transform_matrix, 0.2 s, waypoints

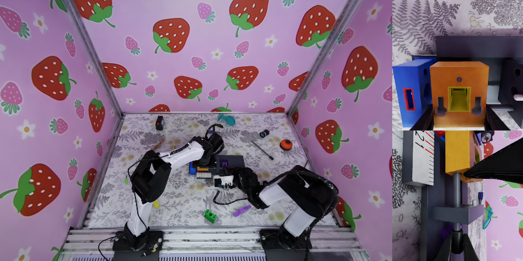R 306 -86 51, 77 47 -43, 49 -2 87, 14. L 324 28 69, 24 -1 -97, -3 -100 1, 56. Camera -123 66 883, 64 0 -77, -1 -100 0
right matrix: -0.399 0.493 0.773 0.306 0.884 -0.016 0.466 -0.086 0.242 0.870 -0.430 0.051; gripper: 0.014
left matrix: 0.970 -0.027 0.240 0.324 -0.024 -1.000 -0.013 0.028 0.240 0.007 -0.971 0.069; gripper: 0.056

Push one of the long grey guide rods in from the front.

right matrix: -0.406 0.492 0.770 0.310 0.880 -0.018 0.475 -0.073 0.248 0.870 -0.426 0.053; gripper: 0.000
left matrix: 0.970 -0.027 0.240 0.324 -0.024 -1.000 -0.014 0.028 0.240 0.007 -0.971 0.069; gripper: 0.015
